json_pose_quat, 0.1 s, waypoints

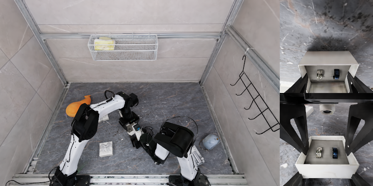R 273 -22 21, 73 54 -41, 59 -81 -1, 69. L 303 0 41, -28 -20 -94, 59 -81 0, 69. Camera -129 -57 880, 65 0 -76, 0 -100 0
{"right": {"position": [0.273, -0.022, 0.021], "rotation": [0.171, -0.799, -0.261, -0.515], "gripper": 0.069}, "left": {"position": [0.303, 0.000, 0.041], "rotation": [0.053, 0.937, 0.304, -0.167], "gripper": 0.069}}

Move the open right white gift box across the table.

{"right": {"position": [0.273, -0.021, 0.023], "rotation": [0.175, -0.796, -0.260, -0.519], "gripper": 0.066}, "left": {"position": [0.303, 0.000, 0.040], "rotation": [0.049, 0.939, 0.297, -0.165], "gripper": 0.084}}
